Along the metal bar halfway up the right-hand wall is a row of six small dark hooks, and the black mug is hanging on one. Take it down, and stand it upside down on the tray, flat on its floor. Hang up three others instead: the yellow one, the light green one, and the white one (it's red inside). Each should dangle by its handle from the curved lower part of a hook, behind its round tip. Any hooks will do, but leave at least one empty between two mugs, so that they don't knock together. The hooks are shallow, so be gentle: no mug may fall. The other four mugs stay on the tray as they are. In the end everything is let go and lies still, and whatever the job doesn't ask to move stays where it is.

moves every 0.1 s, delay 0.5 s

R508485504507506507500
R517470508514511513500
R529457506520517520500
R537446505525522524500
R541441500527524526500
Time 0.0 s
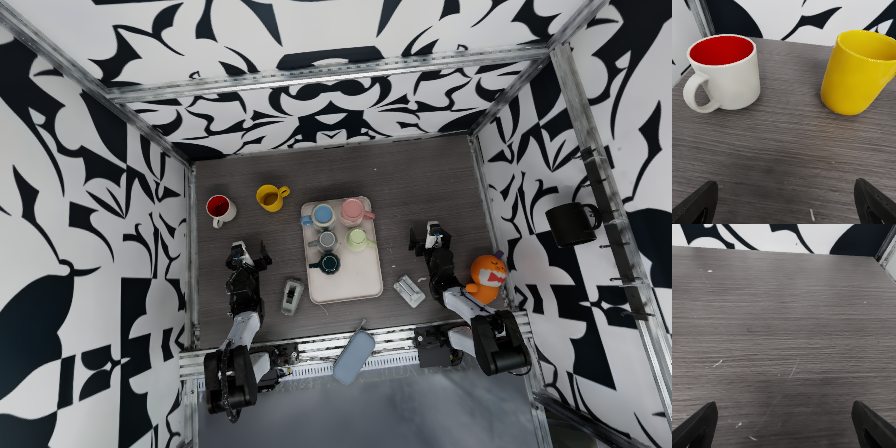C579 R583760298496547588599491509094 L426757281478543588596496526094

R543441496528526528500
R544439491528526528500
R545436487529526528500
R545431481530526528500
R546430475531526527500
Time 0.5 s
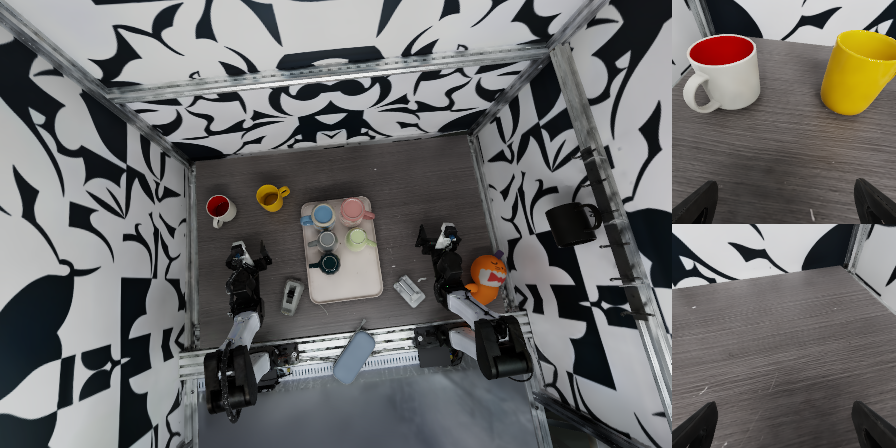C579 R593751299506534594599510490094 L426757281478543588596496526094

R545435467531525526500
R546442462530525526500
R544447456530523525500
R543449451531522524500
R536448449532518521500
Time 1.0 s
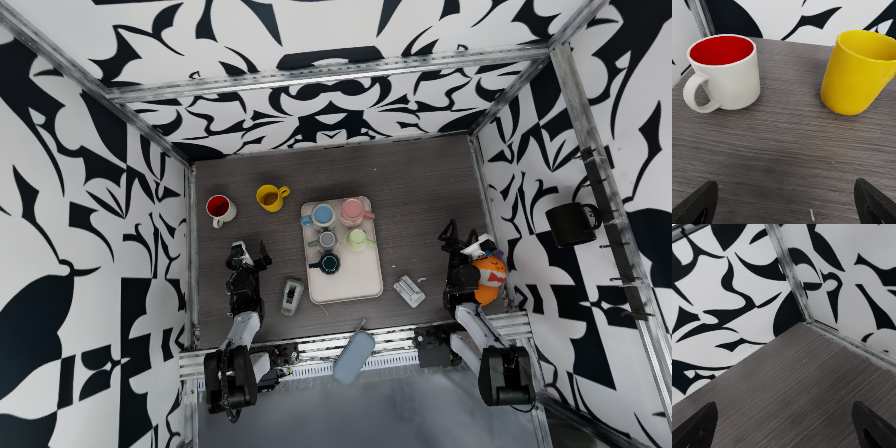C579 R609727294530505595583548472094 L426757281478543588596496526094

R529449449533513518500
R527458466526509513500
R529465483519507509500
R529476502509506506500
R526482513504503503500
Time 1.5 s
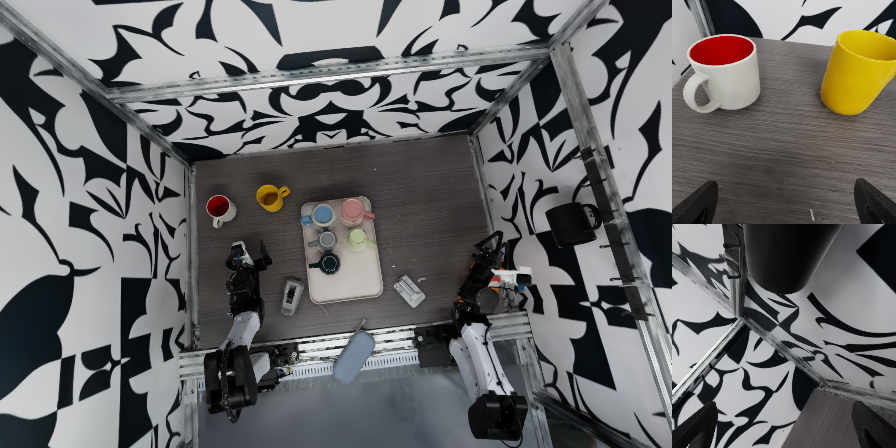C579 R624705280554482582559578478094 L426757281478543588596496526094

R514484511503500501500
R504484506505498499500
R497483501506497499500
R496482499506497498500
R497483499505498498500
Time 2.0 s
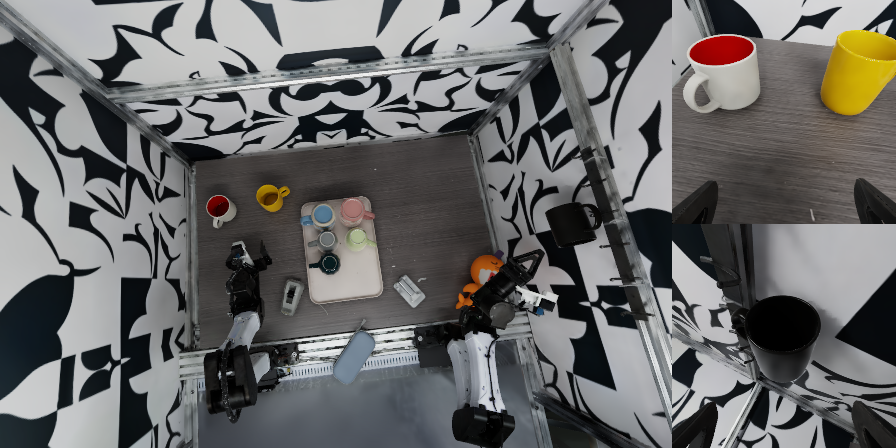C579 R637693269571472565544589490094 L426757281478543588596496526094

R497483499505498498500
R497485498505498499500
R498489498504499499500
R499495499
hold
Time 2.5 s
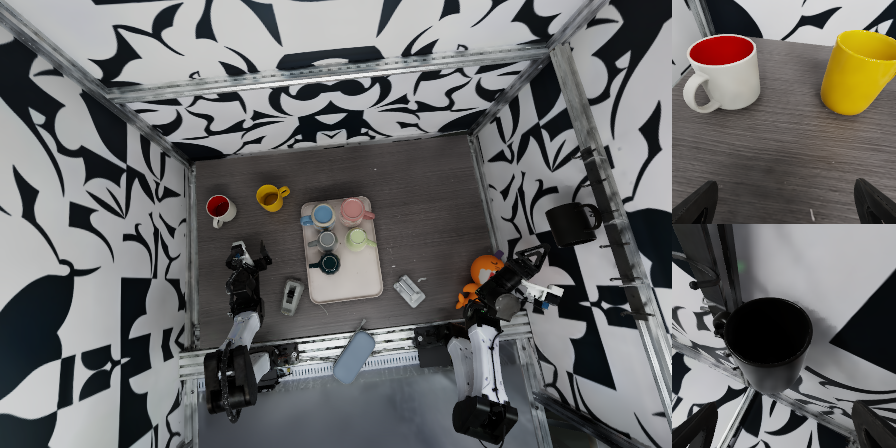C579 R641694272572475565543590488094 L426757281478543588596496526094

hold
hold
hold
R505500509500499499500
R510498516501497498500
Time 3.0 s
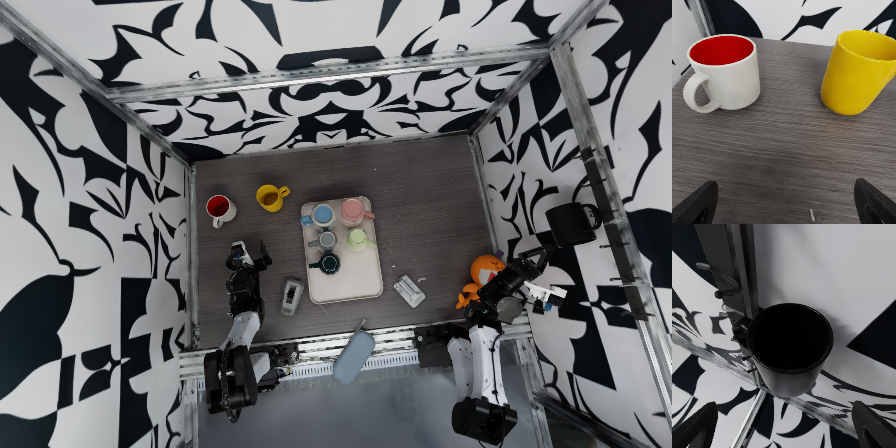C579 R640690272570470565544589493094 L426757281478543588596496526094

R515494521501497498500
R518494521
R516489519
R514485515503498499500
R509490511
R508494509
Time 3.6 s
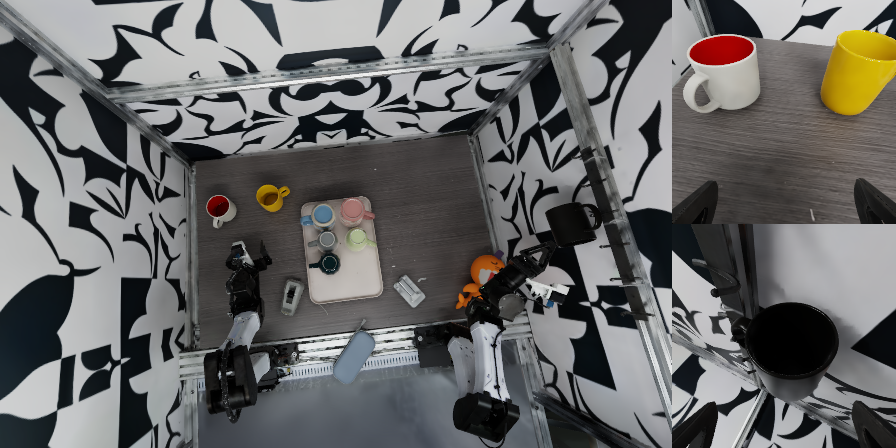C579 R642690275570470565545589493094 L426757281478543588596496526094

R508497508
R509497509
R507498507
R506498505
R506498504
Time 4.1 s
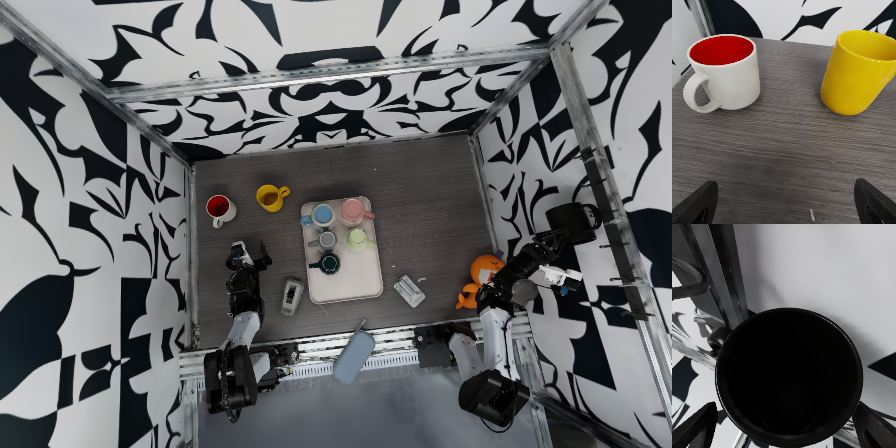C579 R649687282568470566545589494094 L426757281478543588596496526094

R507498505500501500500
R507498506
R506499505
R504500502
R502501500
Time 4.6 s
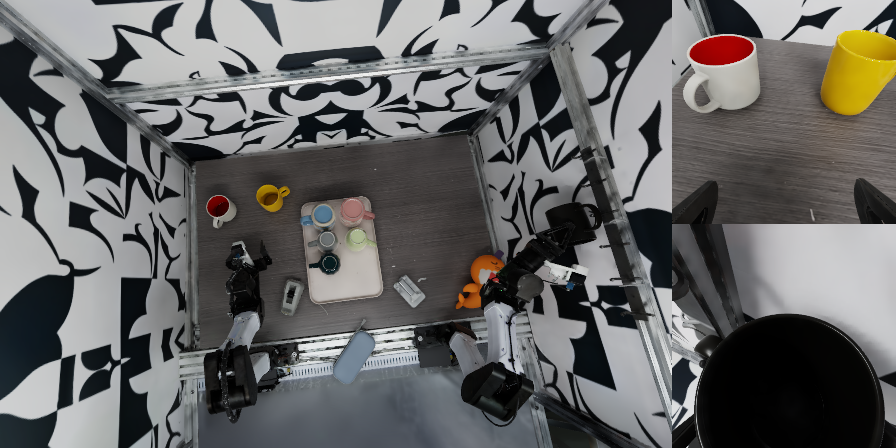C579 R652686285568470567545589494094 L426757281478543588596496526094

R501502500
R501502500
R501502500
R501502500
hold
